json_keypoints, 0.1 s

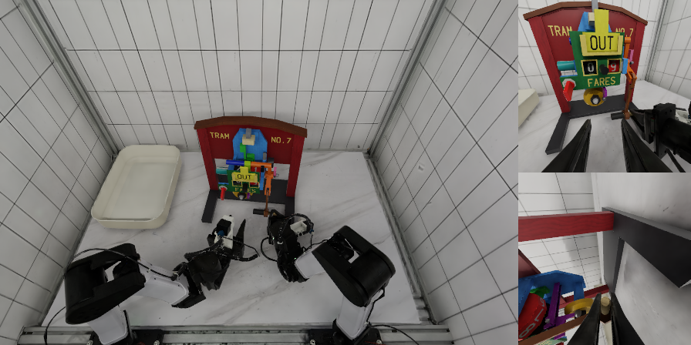R 371 -116 75, 94 16 -31, -32 4 -95, 11. L 290 3 167, 95 -32 1, -32 -95 -1, 40. Camera -120 -62 880, 64 0 -76, 0 -100 0
{"right": {"points": [258.7, -135.2, 112.8, 376.1, -116.9, 90.0, 366.2, -115.7, 60.7]}, "left": {"points": [175.8, 41.0, 165.4, 280.0, -25.5, 166.8, 299.1, 31.3, 167.5]}}

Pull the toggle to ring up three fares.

{"right": {"points": [253.6, -135.9, 108.9, 369.3, -117.4, 80.9, 362.9, -116.6, 62.0]}, "left": {"points": [175.8, 40.9, 165.5, 280.0, -25.9, 166.9, 299.2, 31.5, 167.6]}}
